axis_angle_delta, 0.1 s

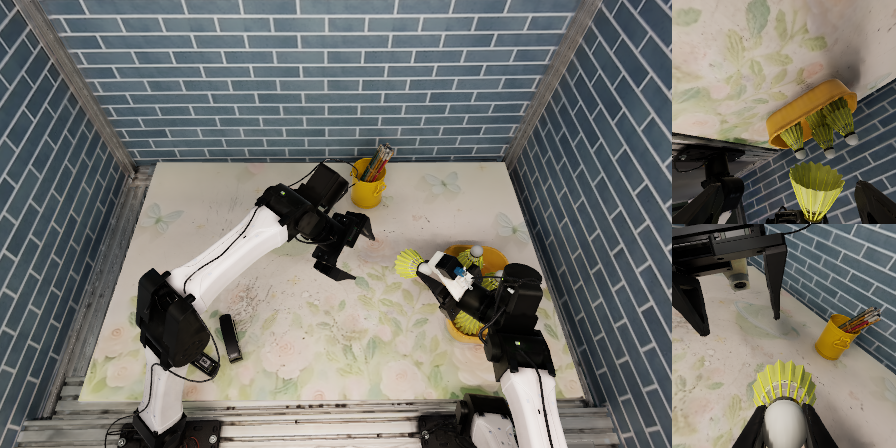R 258 -216 232, 72 64 -29, 70 -66 28, 24. L 311 -87 207, -2 -63 -78, 80 -48 36, 88. Camera -107 -22 926, 57 -2 -82, -2 -100 1

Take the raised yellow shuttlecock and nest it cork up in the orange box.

right position: -1.2 -3.4 -1.3; rotation: 0.00 0.78 -0.62 15.9; gripper: 1.7
left position: -0.6 2.5 2.3; rotation: -0.31 -0.95 -0.05 0.6; gripper: 8.9
